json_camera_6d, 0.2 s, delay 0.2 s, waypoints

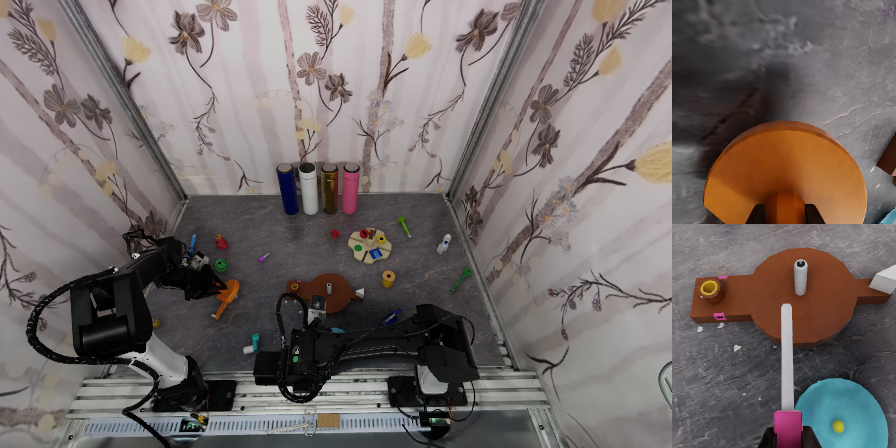R -51 268 732, 3 -10 99, 99 13 -1, 12. L -364 204 898, 51 41 76, 76 -62 -19, 20. Camera 877, 0 -64 -77
{"right": {"position": [-0.051, 0.268, 0.732], "rotation": [0.127, -0.986, -0.107, 0.992, 0.129, -0.015], "gripper": 0.012}, "left": {"position": [-0.364, 0.204, 0.898], "rotation": [-0.392, -0.672, 0.629, 0.763, -0.619, -0.186], "gripper": 0.020}}

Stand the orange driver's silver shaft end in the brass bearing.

{"right": {"position": [-0.051, 0.258, 0.723], "rotation": [0.146, -0.984, -0.104, 0.989, 0.149, -0.018], "gripper": 0.000}, "left": {"position": [-0.329, 0.182, 0.852], "rotation": [-0.298, -0.705, 0.644, 0.893, -0.444, -0.072], "gripper": 0.000}}
